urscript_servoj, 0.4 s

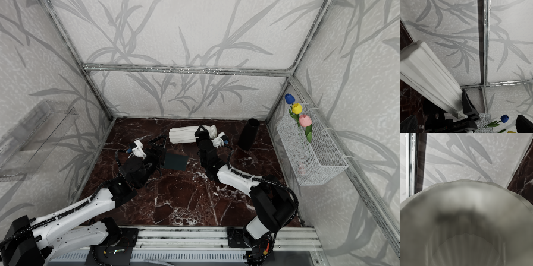R joints 38 93 52 30 33 80, 426 -86 228, 99 8 -15, -12 -28 -95, 79. L joints -44 62 38 22 -22 -84, 311 88 294, 93 -37 -4, -1 -13 99, 93. Camera -86 -54 865, 63 -2 -78, 0 -100 3
servoj([0.6672, 1.6221, 0.9155, 0.5254, 0.5807, 1.3979]) # right
rq_move(39) # right
servoj([-0.7738, 1.0751, 0.6583, 0.3803, -0.3910, -1.4611]) # left
rq_move(0) # left

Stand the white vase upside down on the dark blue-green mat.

servoj([0.7065, 1.5722, 0.9310, 0.5577, 0.6670, 1.5503]) # right
rq_move(119) # right
servoj([-0.8175, 1.1305, 0.6499, 0.4853, -0.4865, -1.5775]) # left
